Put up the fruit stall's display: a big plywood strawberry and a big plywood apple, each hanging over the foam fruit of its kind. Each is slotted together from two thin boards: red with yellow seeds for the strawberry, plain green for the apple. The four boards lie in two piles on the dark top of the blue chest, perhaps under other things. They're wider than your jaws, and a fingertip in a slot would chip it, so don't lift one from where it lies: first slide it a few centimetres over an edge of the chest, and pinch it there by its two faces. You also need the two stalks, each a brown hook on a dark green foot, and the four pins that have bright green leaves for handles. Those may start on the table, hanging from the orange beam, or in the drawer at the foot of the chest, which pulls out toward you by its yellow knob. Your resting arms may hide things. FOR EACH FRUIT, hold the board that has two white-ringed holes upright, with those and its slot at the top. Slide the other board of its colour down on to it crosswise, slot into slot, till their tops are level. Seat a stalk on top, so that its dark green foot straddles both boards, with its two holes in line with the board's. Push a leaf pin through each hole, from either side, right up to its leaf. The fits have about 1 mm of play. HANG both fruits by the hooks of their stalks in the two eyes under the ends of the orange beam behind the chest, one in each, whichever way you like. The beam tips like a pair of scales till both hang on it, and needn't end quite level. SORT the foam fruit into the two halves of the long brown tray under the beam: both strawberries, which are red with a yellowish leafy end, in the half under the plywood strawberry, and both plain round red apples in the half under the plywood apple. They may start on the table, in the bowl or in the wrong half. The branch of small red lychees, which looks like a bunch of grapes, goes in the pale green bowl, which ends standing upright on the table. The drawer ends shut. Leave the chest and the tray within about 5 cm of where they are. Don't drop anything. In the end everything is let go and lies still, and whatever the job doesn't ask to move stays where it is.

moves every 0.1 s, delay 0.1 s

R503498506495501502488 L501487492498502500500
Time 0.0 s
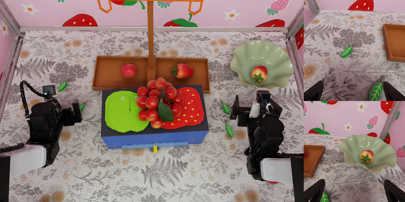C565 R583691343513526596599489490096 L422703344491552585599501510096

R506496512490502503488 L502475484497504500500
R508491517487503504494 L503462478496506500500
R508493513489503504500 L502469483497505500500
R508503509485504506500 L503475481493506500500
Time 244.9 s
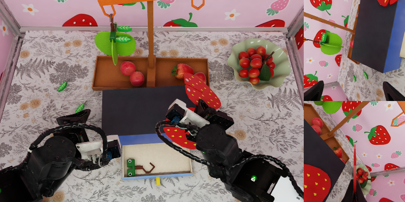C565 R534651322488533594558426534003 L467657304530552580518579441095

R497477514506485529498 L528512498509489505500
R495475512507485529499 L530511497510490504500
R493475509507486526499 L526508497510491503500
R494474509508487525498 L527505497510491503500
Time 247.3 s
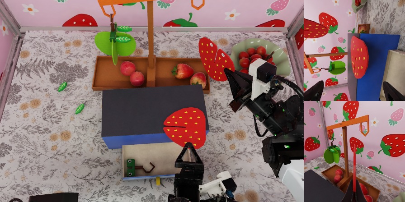C565 R548640339441498581581501559003 L526673292510529595505595470095

R503485498510497504498 L501504496506499509500
R502486497510497503498 L500504496506499509500
R501487497510498502498 L497503497506499508500
R500487496509498501498 L494502498505499508500
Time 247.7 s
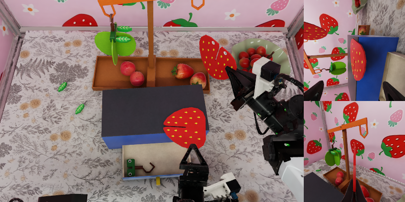C565 R549639339440496580580504560003 L528674291510528595503596471095

R500488496509499500498 L493502498505499508500
R500488496509499500498 L493502498505499508500
R500488496509499499498 L494502498505499508500
R500488496509499499498 L495502498504500507500
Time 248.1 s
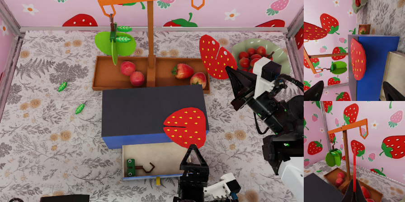C565 R549639339440494580579504561003 L527674291508526596501596473095

R501489497508500499498 L496501499503500505500
R501491498507500499498 L497499500
R501493499505500499498 L498500501
R500495500 L499501500
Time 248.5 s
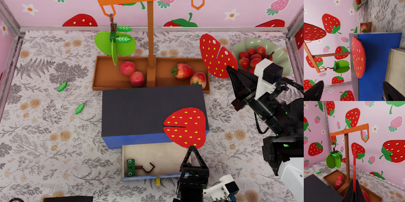C565 R549637338439490579579500561003 L527674290507524597498597476095

L499502500
L499502500
L499502500
L499502500
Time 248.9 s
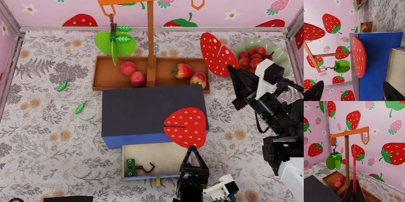C565 R549636338439489579579499561003 L527674290507524597497597476095

L499502500
hold
hold
hold
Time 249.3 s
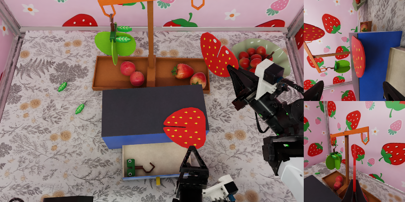C565 R549636338439489579579498561003 L526674290507524597496597476095

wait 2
L501501506
L501502513
L502502518
L503497522
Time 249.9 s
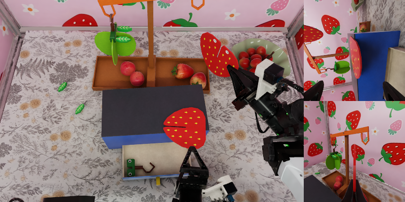C565 R549636338439489579579499561003 L526677292507524597493597477095

L504492522499499495500
L505488520498500494500
L506487512498501494500
L505487511498501494500
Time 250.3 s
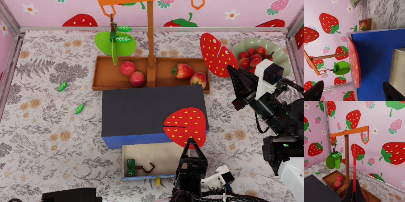C565 R549637338439490579579499561003 L526678298505523597493597477095

L505487510498501494500
L503488512498501495500
L502488510498501495500
L502488509498501495500
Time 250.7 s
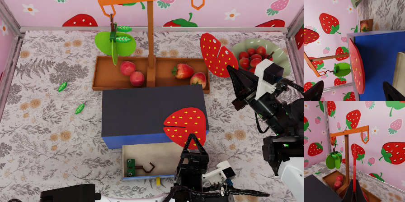C565 R549637338439490579579499561003 L527678301505523597492597478095

L503487509498501494500
L503487510498501494500
L503488511498501494500
L503488508498501494500
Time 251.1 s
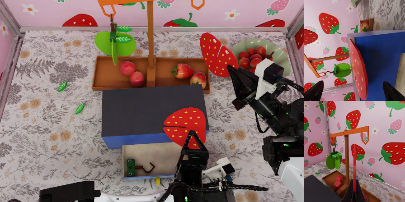C565 R549636339439489579579499561003 L527678303504523597492597477095

L503488504498501494500
L503488502498501494500
L503488502498501494500
L503488502498501494500
L503488502498501494500
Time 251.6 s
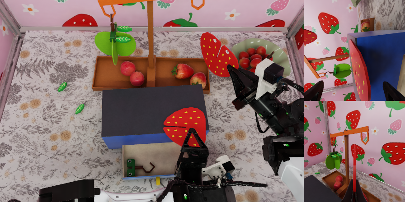C565 R549636339439489579579499561003 L527678304505523597492597477095

L502488502499501494500
L502490502499501495500
L502494501500500496500
hold
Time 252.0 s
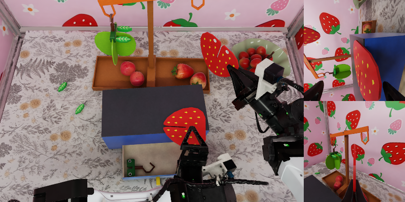C565 R549636339439489579579499561003 L527674304506524597497597476095

L501502500
L501502500
L501502500
L501502500
